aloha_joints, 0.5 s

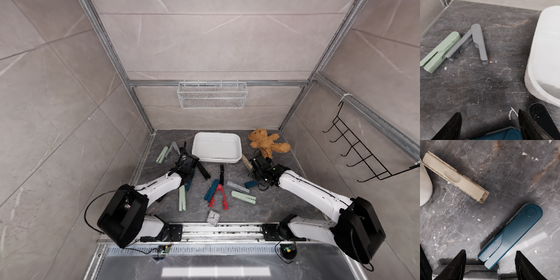R joints 30 76 46 -41 15 61, 264 -210 93, 40 -8 -92, -53 -83 -16, 55. L joints -28 84 41 -8 -37 -32, 352 226 108, 72 29 -63, 32 -95 -6, 62. Camera -47 65 801, 64 0 -76, -1 -100 0
[-0.491, 1.473, 0.715, -0.136, -0.646, -0.551, 0.68, 0.518, 1.334, 0.807, -0.714, 0.267, 1.060, 0.61]

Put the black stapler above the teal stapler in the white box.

[-0.643, 1.736, 1.200, -0.852, -0.499, -1.099, 0.59, 0.607, 1.521, 1.015, -1.020, 0.377, 1.580, 0.60]
